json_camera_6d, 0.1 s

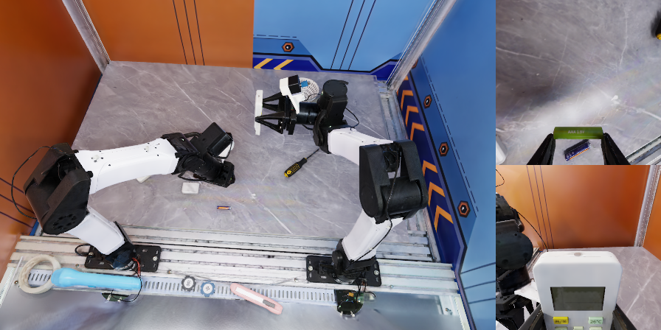R 36 -144 766, -100 -7 3, 7 -85 52, 52. L -67 39 857, 34 30 89, 89 20 -41, 42. Camera 842, 1 -50 -86
{"right": {"position": [0.036, -0.144, 0.766], "rotation": [0.010, -0.519, -0.855, 0.070, -0.853, 0.518], "gripper": 0.052}, "left": {"position": [-0.067, 0.039, 0.857], "rotation": [0.303, -0.933, 0.193, 0.890, 0.205, -0.408], "gripper": 0.042}}

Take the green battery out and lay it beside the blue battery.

{"right": {"position": [0.036, -0.144, 0.766], "rotation": [0.010, -0.519, -0.855, 0.070, -0.852, 0.518], "gripper": 0.011}, "left": {"position": [-0.076, 0.067, 0.864], "rotation": [0.169, -0.898, 0.407, 0.979, 0.106, -0.173], "gripper": 0.038}}
